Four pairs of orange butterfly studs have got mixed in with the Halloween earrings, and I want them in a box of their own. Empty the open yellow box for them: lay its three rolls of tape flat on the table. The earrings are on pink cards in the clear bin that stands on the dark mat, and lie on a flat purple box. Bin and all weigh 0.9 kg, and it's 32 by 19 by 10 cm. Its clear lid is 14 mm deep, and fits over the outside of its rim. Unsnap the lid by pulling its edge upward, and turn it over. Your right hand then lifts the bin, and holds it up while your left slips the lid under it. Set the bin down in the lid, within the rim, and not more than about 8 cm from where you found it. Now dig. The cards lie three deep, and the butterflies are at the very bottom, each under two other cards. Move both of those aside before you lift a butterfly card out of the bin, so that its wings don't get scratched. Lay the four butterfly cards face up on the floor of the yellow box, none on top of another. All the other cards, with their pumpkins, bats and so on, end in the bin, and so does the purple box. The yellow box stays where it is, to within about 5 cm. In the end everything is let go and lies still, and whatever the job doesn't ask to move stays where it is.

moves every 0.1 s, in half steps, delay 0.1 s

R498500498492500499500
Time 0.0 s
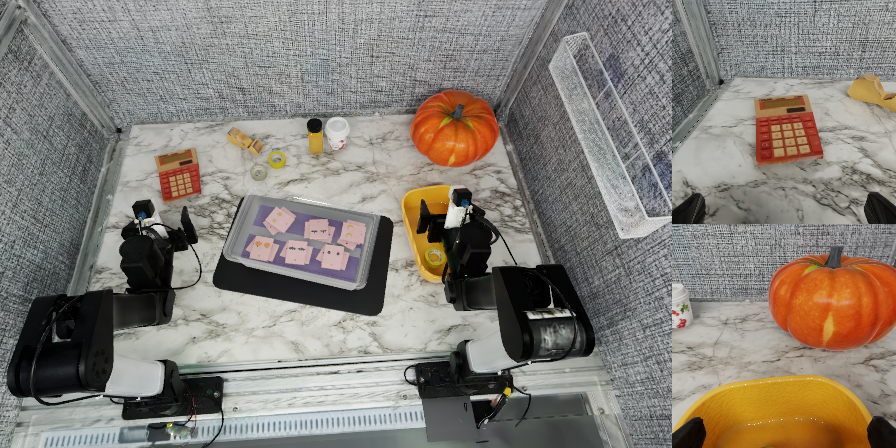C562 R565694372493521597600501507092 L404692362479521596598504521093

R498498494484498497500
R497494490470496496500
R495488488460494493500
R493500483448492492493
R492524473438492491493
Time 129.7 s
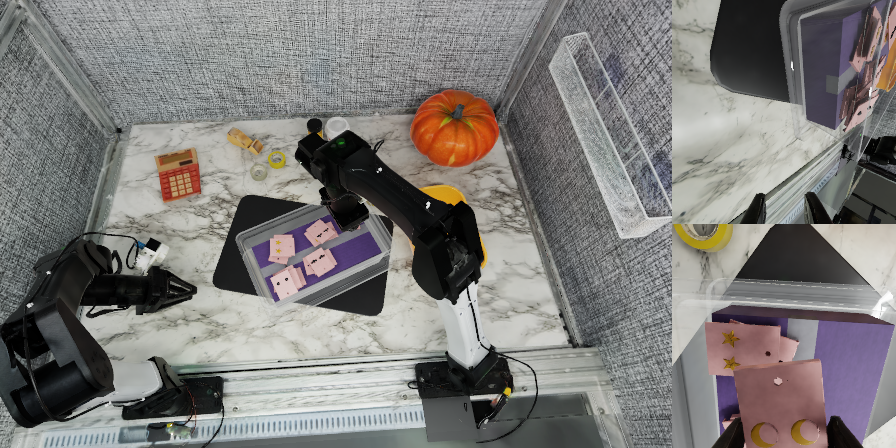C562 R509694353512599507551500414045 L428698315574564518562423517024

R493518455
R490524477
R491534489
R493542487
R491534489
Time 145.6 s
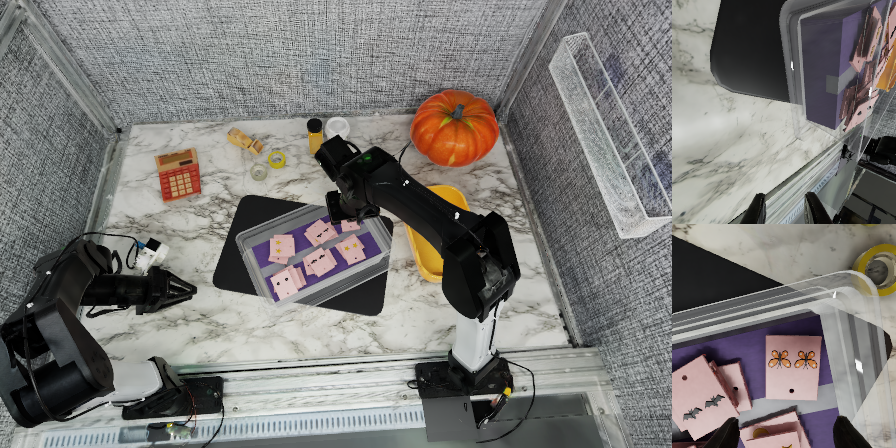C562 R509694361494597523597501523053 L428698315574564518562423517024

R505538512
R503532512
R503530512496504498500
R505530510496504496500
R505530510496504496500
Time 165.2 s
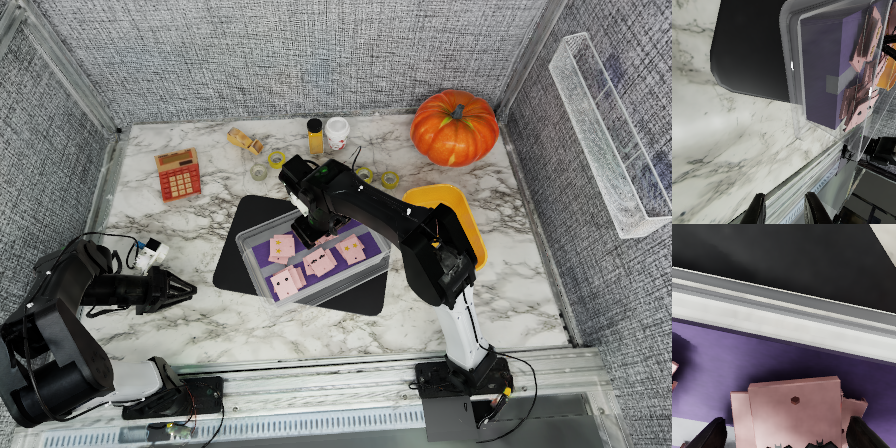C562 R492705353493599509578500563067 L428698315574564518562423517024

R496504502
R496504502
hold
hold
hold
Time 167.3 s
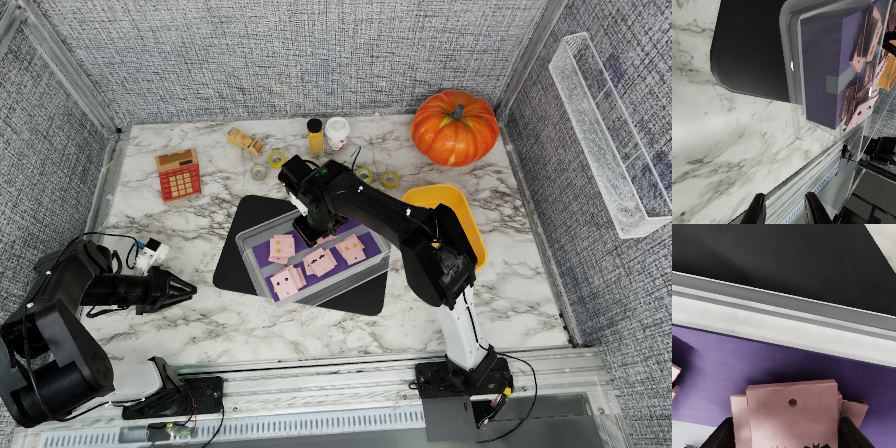C562 R492705353492599510578500563055 L428698315574564518562423517024

R498502502500500500495
R500502502500500500495
R498502502500498500505
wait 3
R498478502
R498454502
R523436492
R548426481502502502500
R579446468
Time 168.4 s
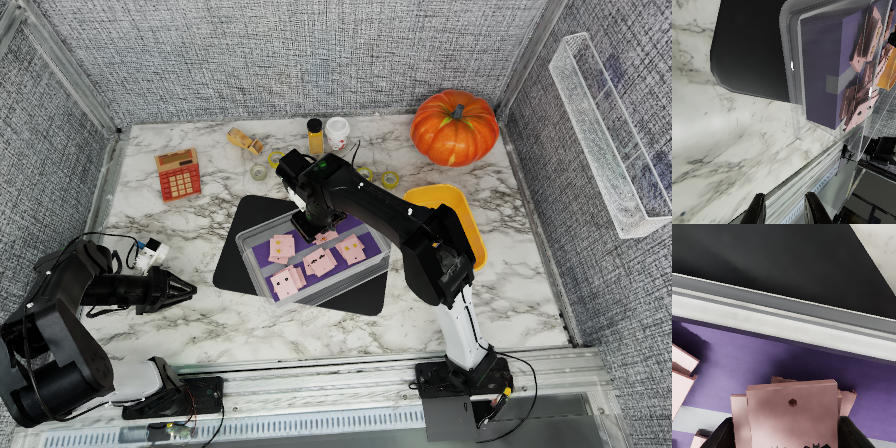C562 R493701353493599509577499564055 L428698315574564518562423517024

R591452463
R586464470506502506500
R562474481506500506500
R539490491507498509500
R526500496507498509500
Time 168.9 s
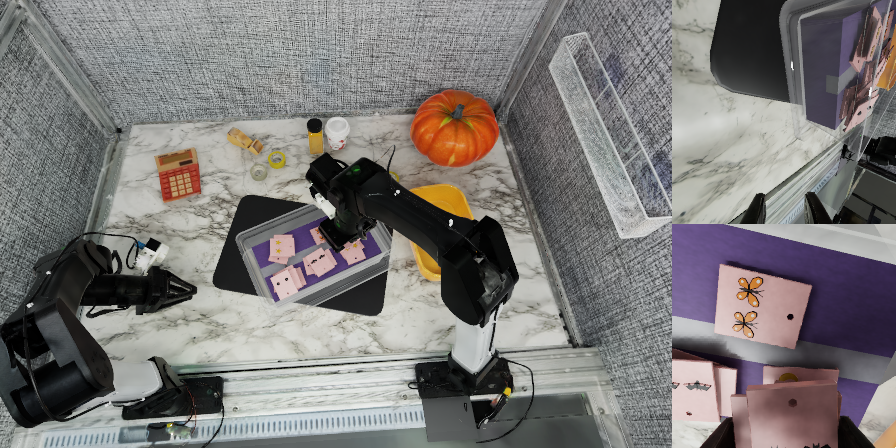C562 R508697345495600507578499563055 L428698315574564518562423517024

R524506498507500509500
R516498501507500509500
R506494506509500509500
R499492508509500509500
R499496508509502509500
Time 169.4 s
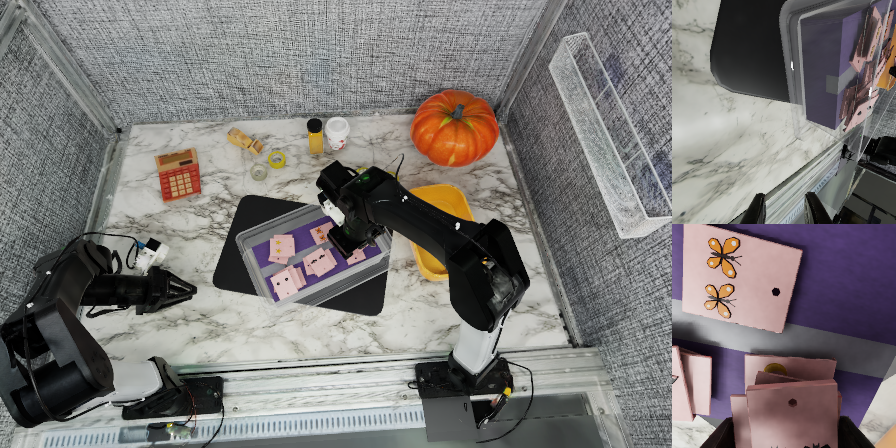C562 R512701344495600506577500563055 L428698315574564518562423517024

R502498506509502509500
R502496506507502509500
R499492508507502509500
R500492506508502507500
R502492506508502507500
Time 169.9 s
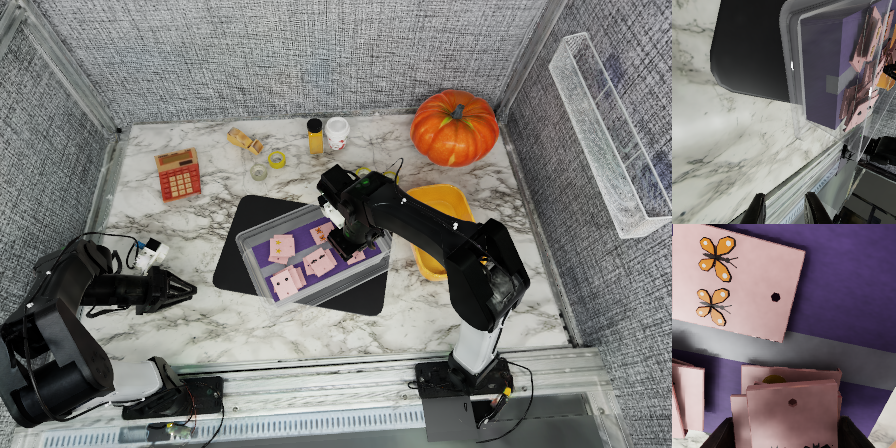C562 R511704344494600507577500563055 L428698315574564518562423517024

R504490504508502507500
R504488502506502506500
R504486502506502504500
R504486502506502504500
R504486502506502504500
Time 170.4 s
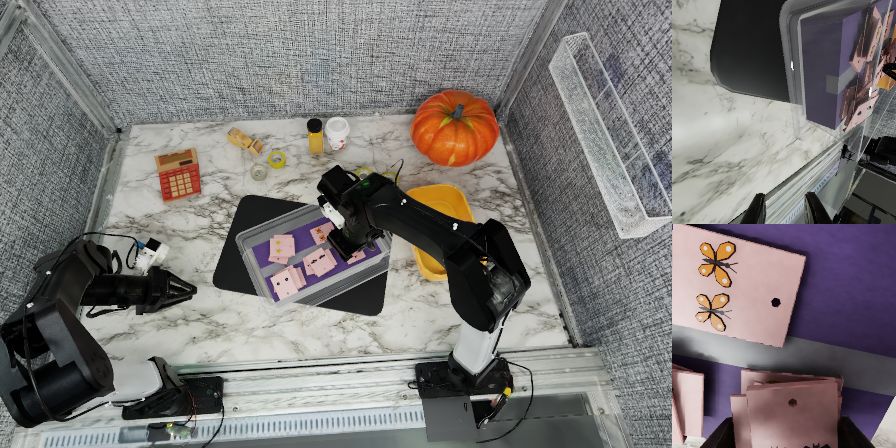C562 R511704345494599508577500563055 L428698315574564518562423517024

R504488502504502504500
R504488504
R502494504
hold
hold
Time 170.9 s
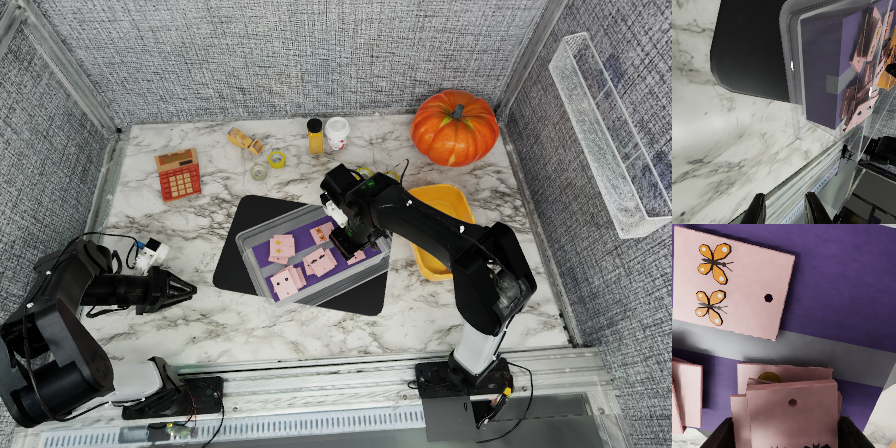C562 R512702345492599510578500563055 L428698315574564518562423517024

hold
hold
R498500500500500500514
R498500500500500500509
R500500500500500500505
hold
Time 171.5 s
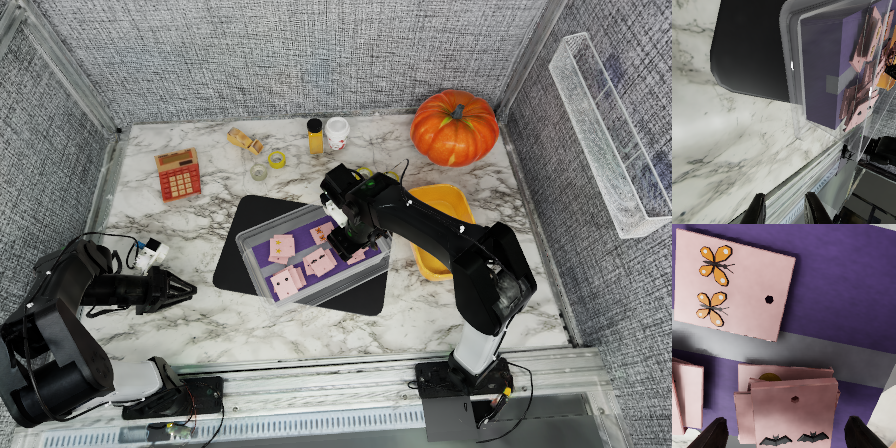C562 R512702345492599510578500563065 L428698315574564518562423517024

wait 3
R500476500500502500500
R500452500500506500500
R473446514500514500500
R446450530502522500500
R437470533498526498500
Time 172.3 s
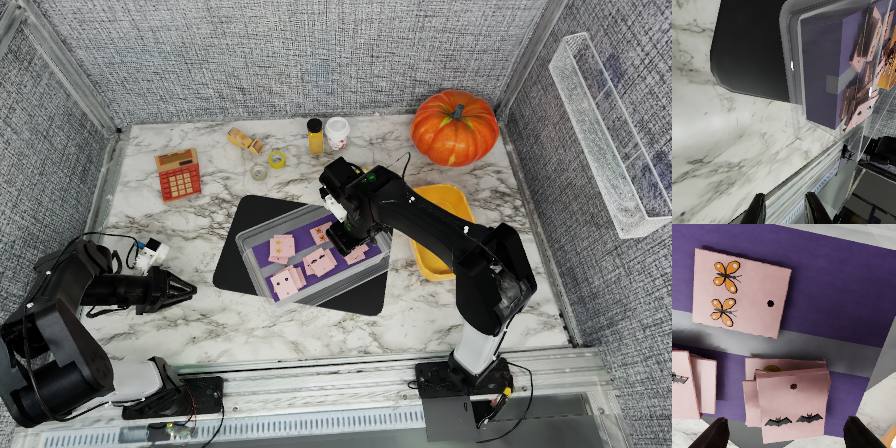C562 R508693348489599513581501559065 L428698315574564518562423517024

R442508524493524491507
R459528517489524487507
R469528516491522487505
R473520516495518492500
R477516512497514492500
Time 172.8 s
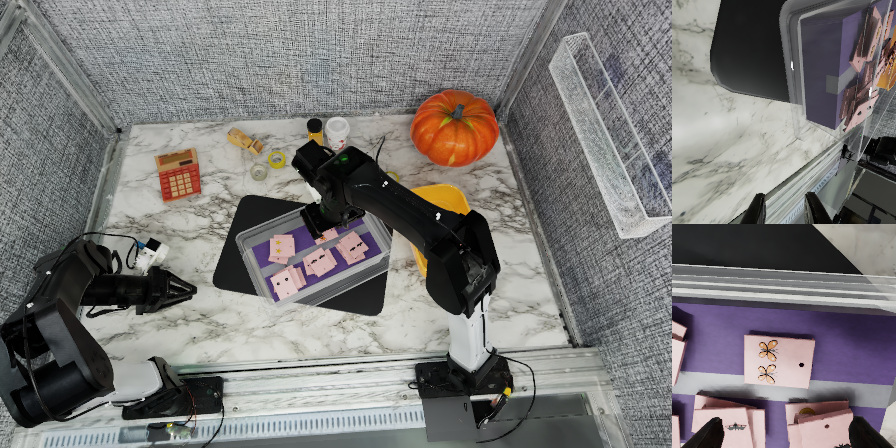C562 R497693353490599512587503548071 L428698315574564518562423517024

R487516507497510492500
R492524503497506492500
R496532502497504490500
R496536502497504490500
R494540502499502492500
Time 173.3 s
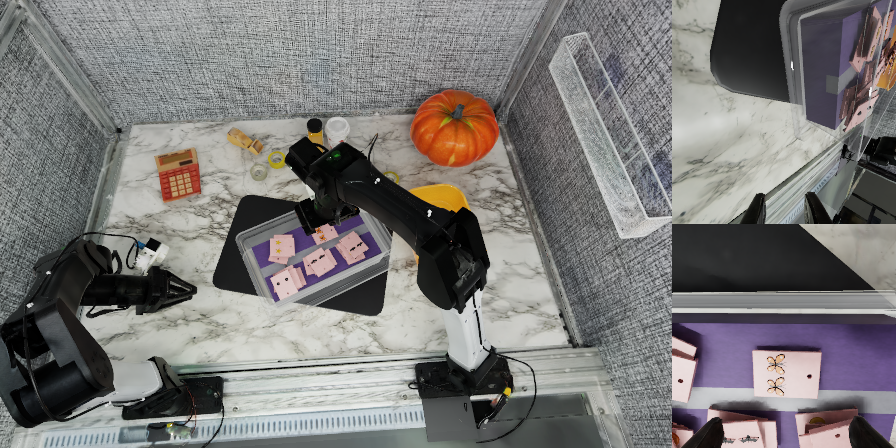C562 R495694354491599511589503545071 L428698315574564518562423517024

R494540504499502492500
R496540504499502492500
R498536502499502492500
R500534500499500492500
R500534500499500492500
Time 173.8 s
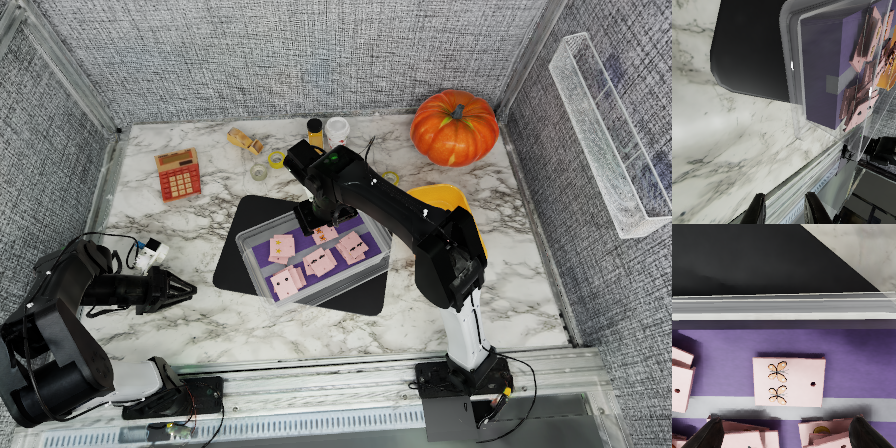C562 R495696354491599512590503544071 L428698315574564518562423517024

R500530500499500492500
R498526500499500492500
R500526500499500492500
R500524500499500492500
R500516502
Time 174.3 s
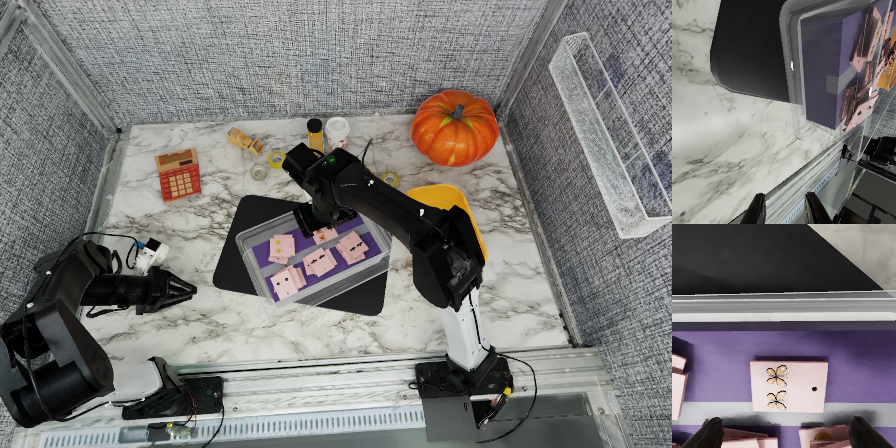C562 R495699354494599511590501544071 L428698315574564518562423517024

R502506502
hold
R500496502
R498496500
R498496500
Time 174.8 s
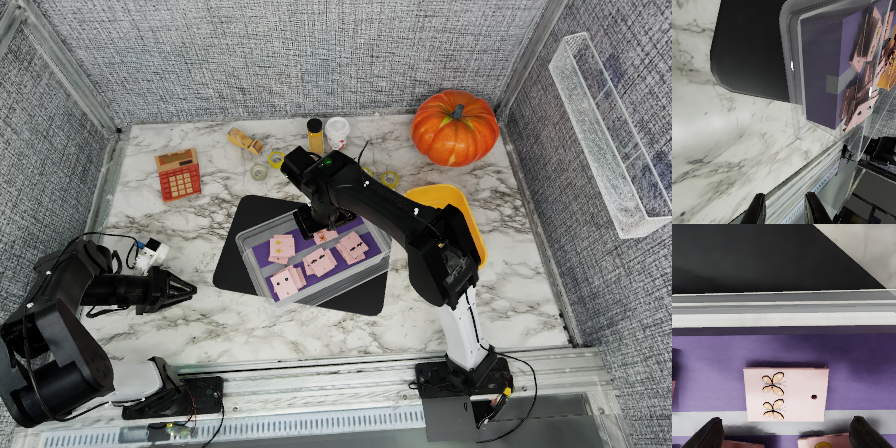C562 R495700354495599511590499544071 L428698315574564518562423517024

R498496500
hold
R498496500
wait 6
R500508500
R500514502
R502524502
R502530502
R504536500
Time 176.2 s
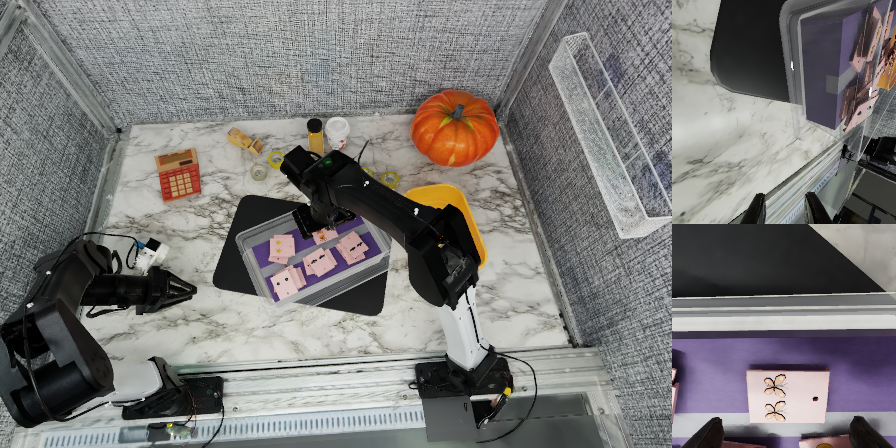C562 R495701355495599512590500544071 L428698315574564518562423517024

R504530502
R502528504
R504530504
R506534502
R506534500
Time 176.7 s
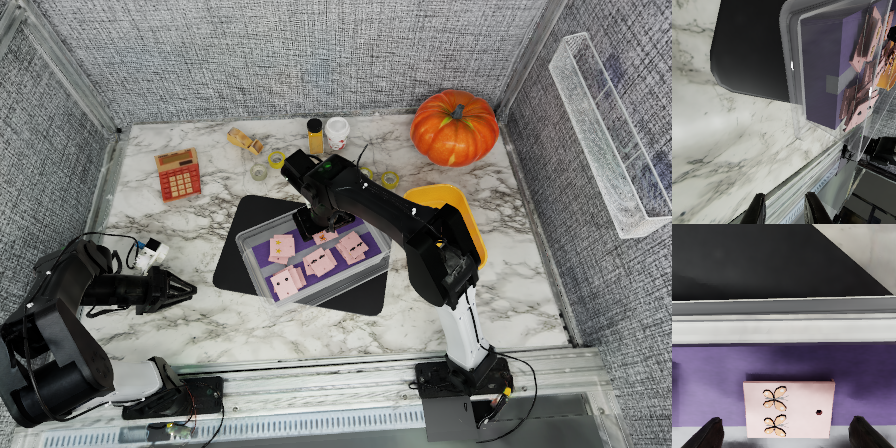C562 R494703355494599512590500544071 L428698315574564518562423517024

R506532502
R506526502
R506522500
R508520501
R508520499
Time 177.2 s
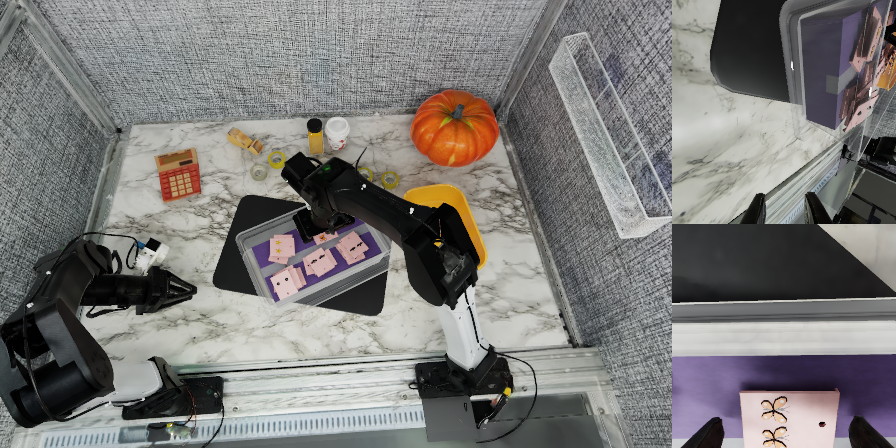C562 R494705355494599512590500544071 L428698315574564518562423517024

R508516499
R504510500
hold
hold
R502502500498500500479
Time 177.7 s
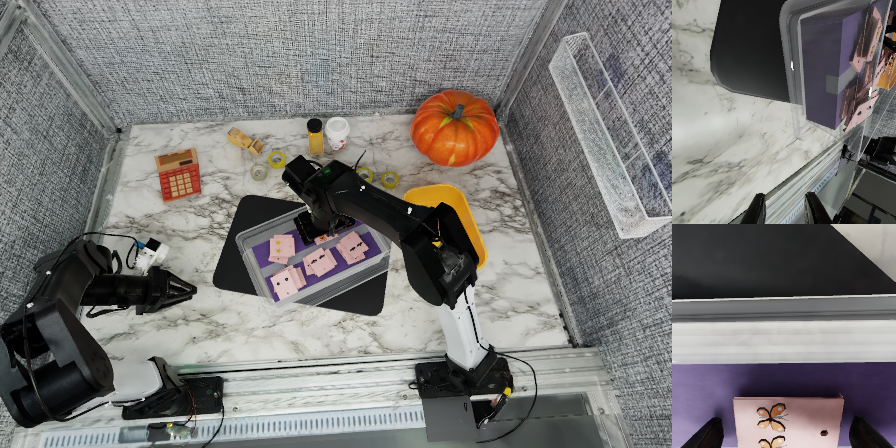C562 R495707355495599511590499544071 L428698315574564518562423517024

R502502500498500500479
R502502500498500500488
R502502500498500500495
R502502500500500500495
R502502500500500500495
R502502500500500500505
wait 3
R502488500
R500474500
R500448500498512498500
R498422502500522498500
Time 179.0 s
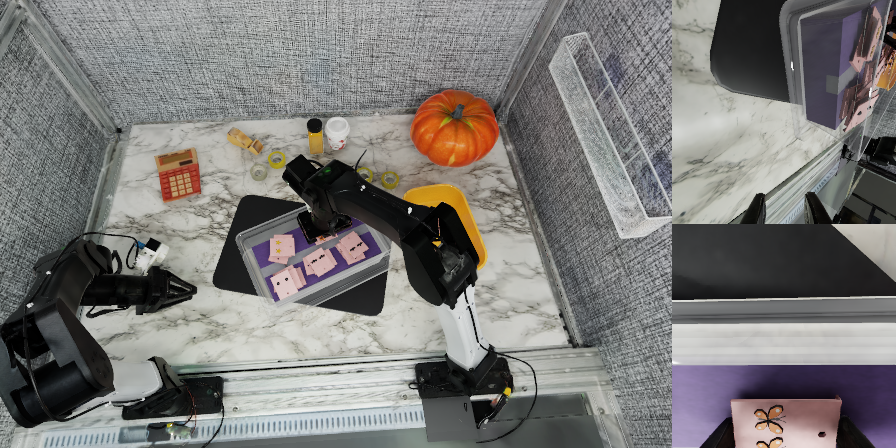C562 R495706354496599510590500544055 L428698315574564518562423517024

R504408502500536498500
R518410495500546496500
R551436486497554492500
R580456482497560490500
R598466481497562490500
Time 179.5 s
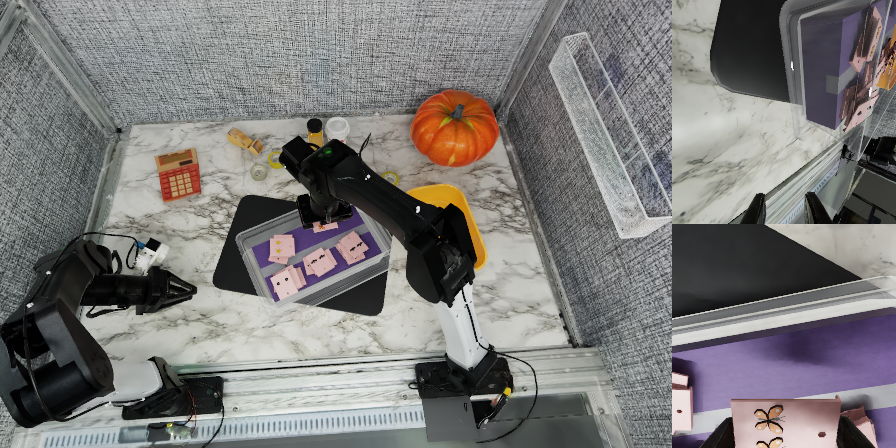C562 R498696356499600509598499521055 L428698315574564518562423517024

R604456484502562494500
R567446491508544499500
R565446493510542501500
R569456491510544499500
R555464488508536499500
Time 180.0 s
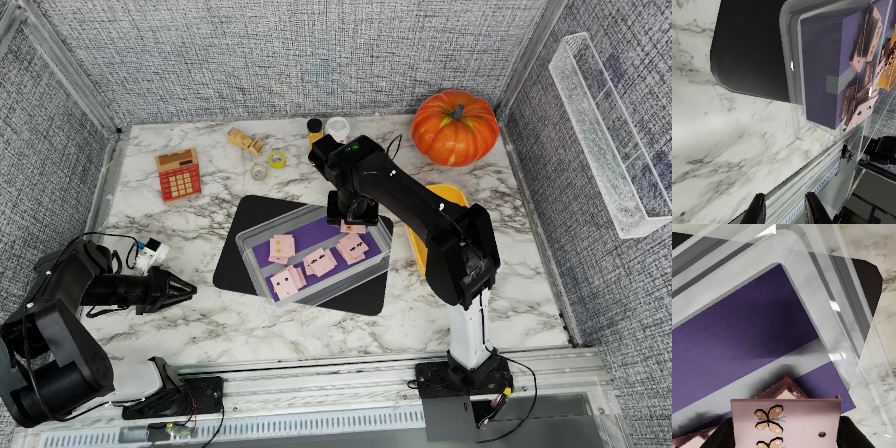C562 R514695353507600504599494491055 L428698315574564518562423517024

R565462493508540499500
R569460495510544499500
R557462492508534499500
R565462493510540499500
R571462493510544497500
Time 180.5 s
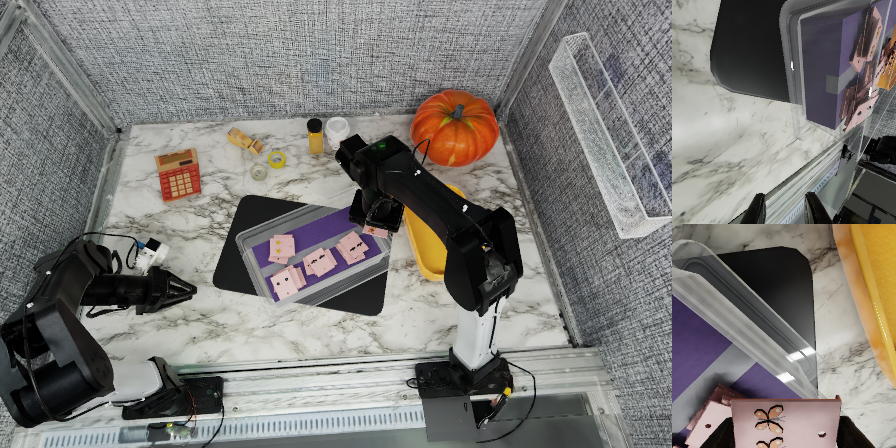C562 R527694353510599502594491468055 L428698315574564518562423517024

R557466490508534497500
R565466493508538497500
R571470489508542495500
R557472486506534494500
R565472491508538495500
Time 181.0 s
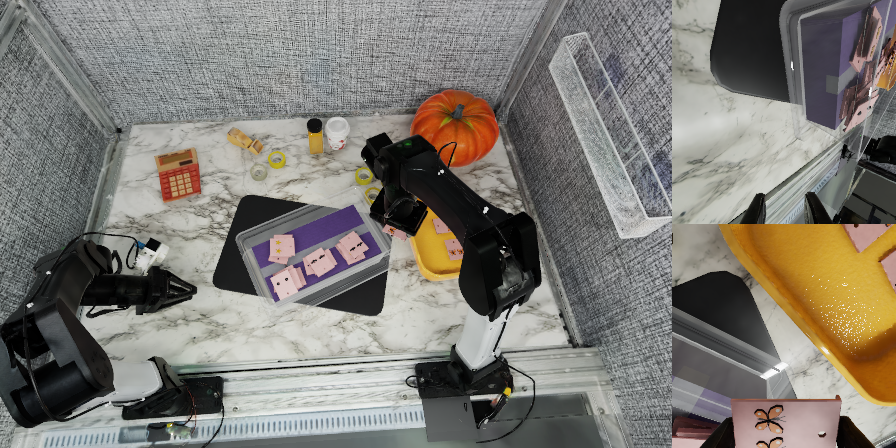C562 R540694352513599498583488446055 L428698315574564518562423517024

R571476489508542495500
R583486486507550492500
R591490489509554493500
R577500494509554493500
R563508495509554493500
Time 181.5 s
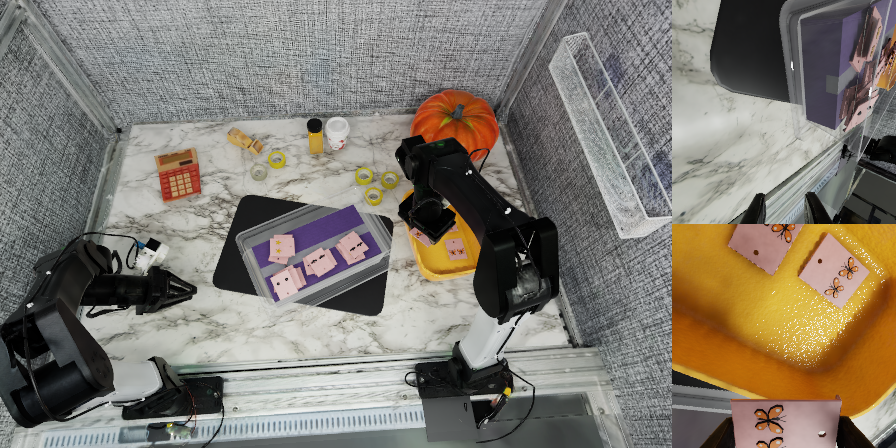C562 R555697349515599491563484424055 L428698315574564518562423517024

R540520499511554491500
R526532502511554491500
R514542505509554491500
R505548508509552491500
R503534510507540492500
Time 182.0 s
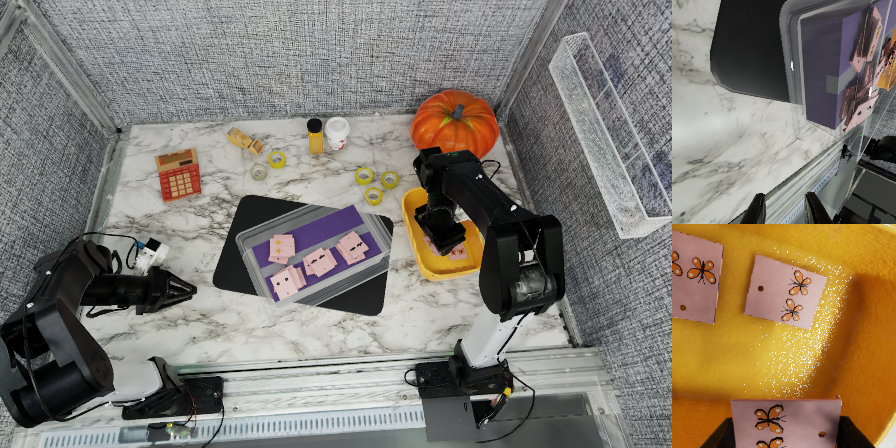C562 R561707348515598487535482408055 L428698315574564518562423517024

R501530508507530492500
R499522510506524494500
R502522506506520494500
R502520504504516496500
R502514504504512496500
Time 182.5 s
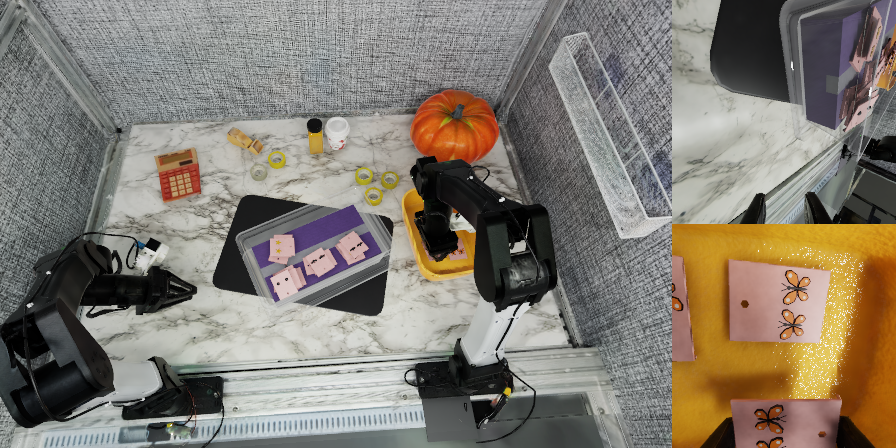C562 R561714348515598486522483404055 L428698315574564518562423517024

R500510504504508496500
R500506504502506496500
R500504502
R500506502
hold
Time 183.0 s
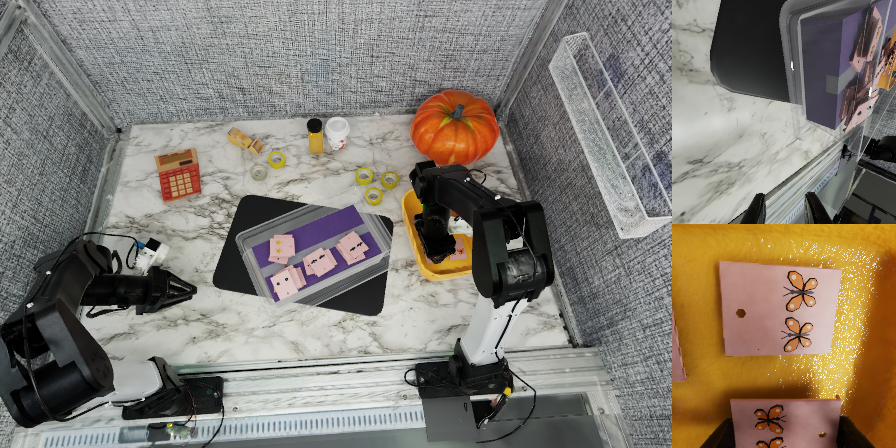C562 R561718349515598486519483403055 L428698315574564518562423517024

R500500498
R500498500
R500496500
R500494498
R500494500
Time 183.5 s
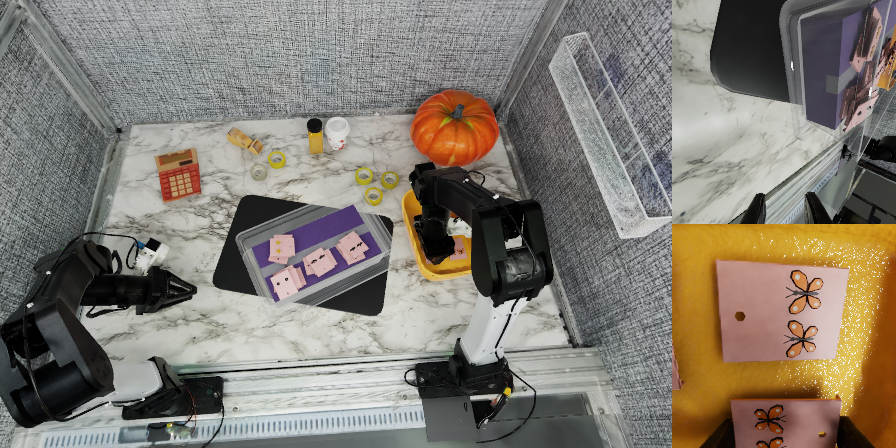C562 R561719349515598486519484403055 L428698315574564518562423517024

R500494498
R500494500
R502494498
R502494500
R502494500
R500494498
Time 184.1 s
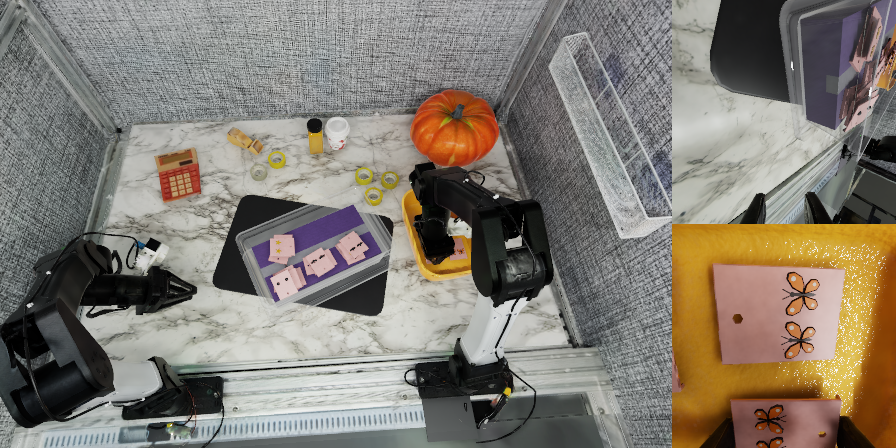C562 R561719349516598487517484403055 L428698315574564518562423517024

R500494498
R498496500
R498496500
R498496502
R498496502
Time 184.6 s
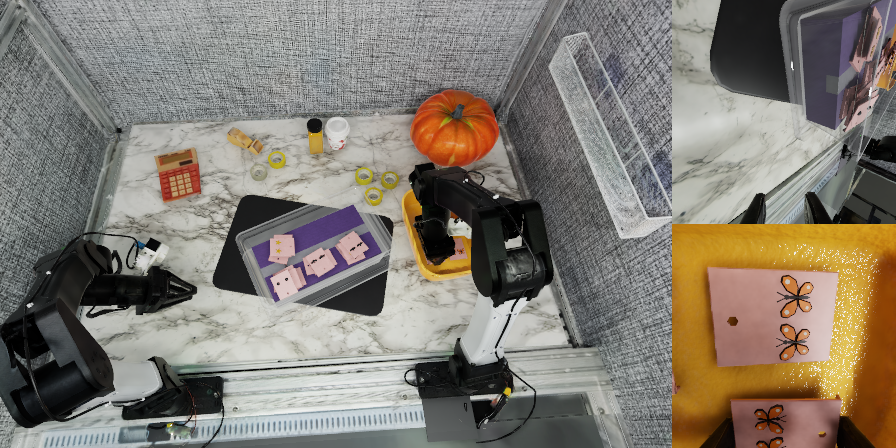C562 R562719349517598486517483403055 L428698315574564518562423517024

R498496504
R498496504
R498496504
R500498504
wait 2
R500498502502498502514
R500498502502500502508
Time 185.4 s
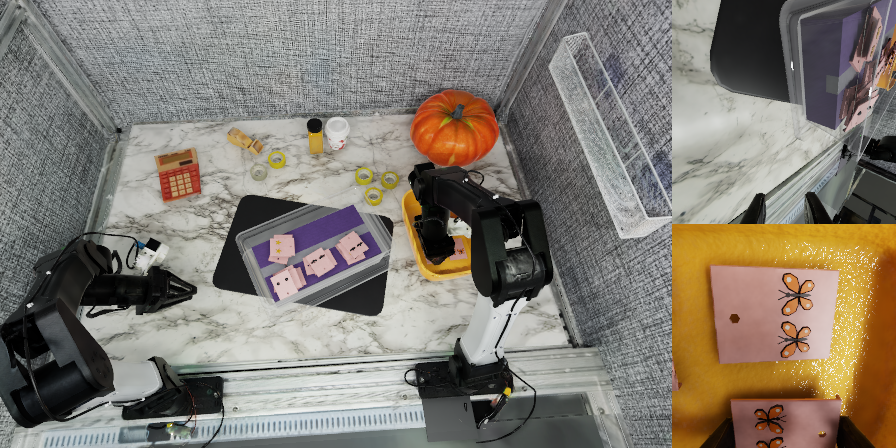C562 R561718349517598486517483403059 L428698315574564518562423517024

hold
hold
hold
hold
hold
R498488502
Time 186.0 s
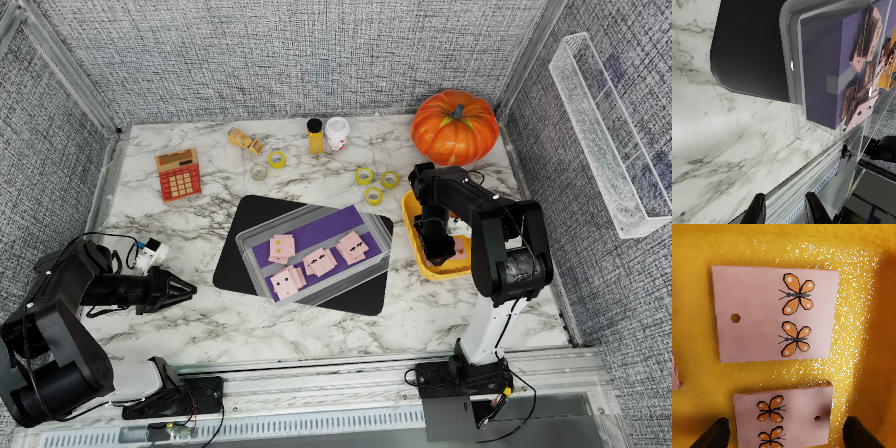C562 R561718349517598486518483403064 L428698315574564518562423517024

R498478500
R498456500500492502500
R500436498500486502500
R500422496498472502500
R503416490496460502500
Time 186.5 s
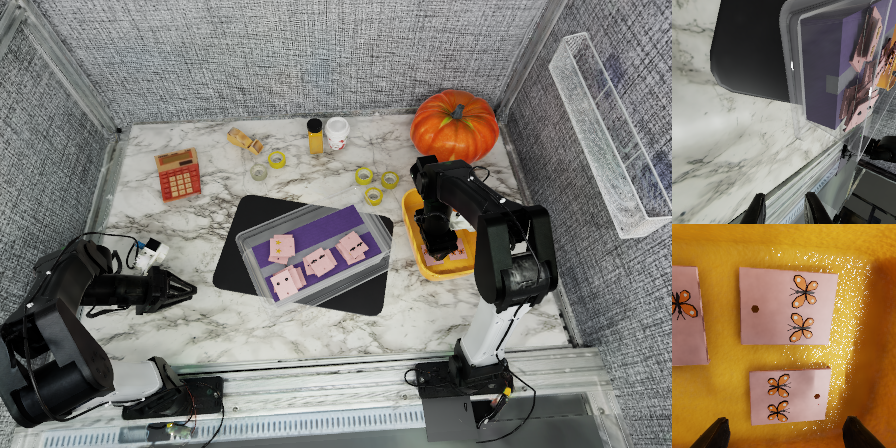C562 R561710351516598491523488403064 L428698315574564518562423517024

R503418486494452502500
R503420482492446499500
R495428482492442499500
R485438483494440500500
R467454480494440500500
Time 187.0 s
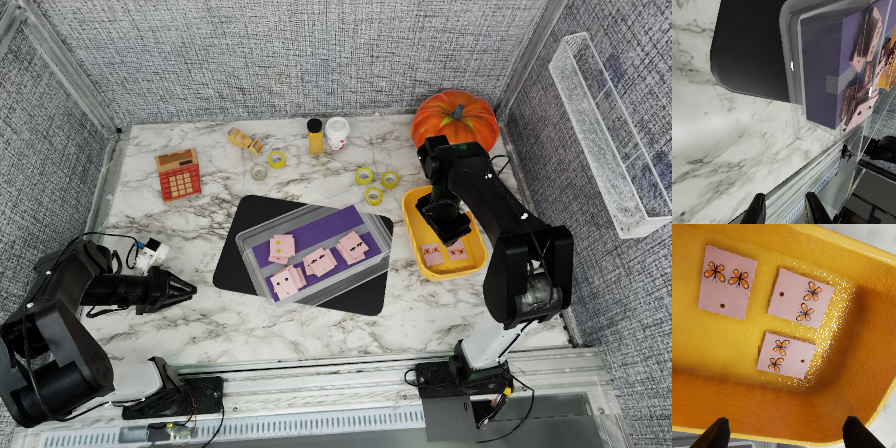C562 R560694351514599497551490415064 L428698315574564518562423517024

R455468479494440500500
R439482479496442500500
R429492483498444502500
R423496484500446502500
R421498486502446504500
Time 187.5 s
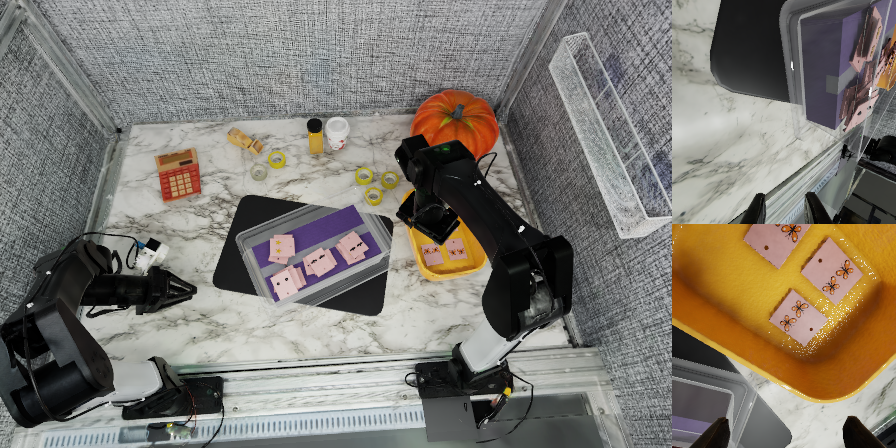C562 R548690346514599501579489440064 L428698315574564518562423517024

R419500488502446506500
R414500492504448506500
R412500493503448508500
R408500495503448508500
R408504495503448508500
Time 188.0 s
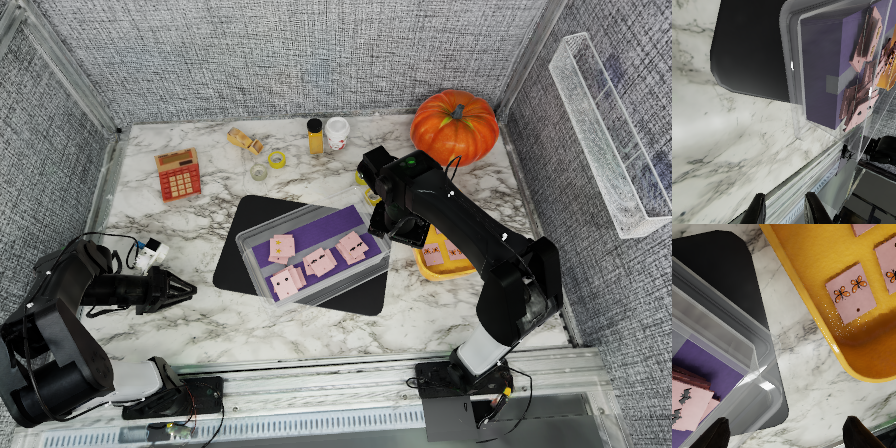C562 R533689342510599507595492470064 L428698315574564518562423517024

R408508495501446508500
R406514495500446506500
R406516495500446506500
R404516493500446506500
R404516493500446506500
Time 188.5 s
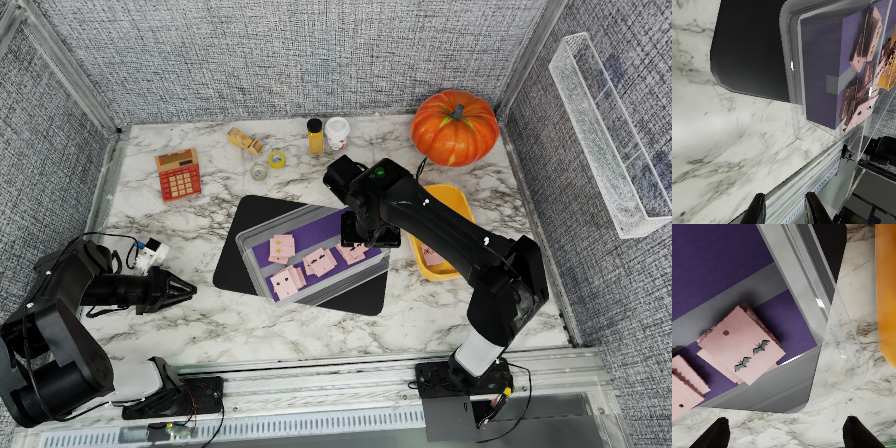C562 R517688339504599511600495504064 L428698315574564518562423517024

R404522493500446506500
R408526493500448506500
R430526495500462504500
R438528497500466504507
R442528500500470506507
